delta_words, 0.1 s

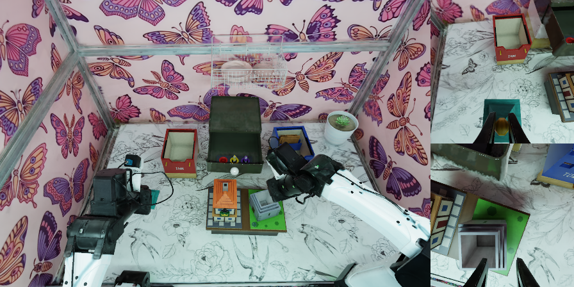R 184 705 388, -11 93 35, 95 0 30, 32. L -214 632 354, 9 66 74, 99 1 -12, 13. Camera 906, -1 77 64, 100 1 0

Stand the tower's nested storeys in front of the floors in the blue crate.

R left 3 down 8 away 5 tipaway 1 tipleft 1 close 1 L right 0 tipaway 0 close 6
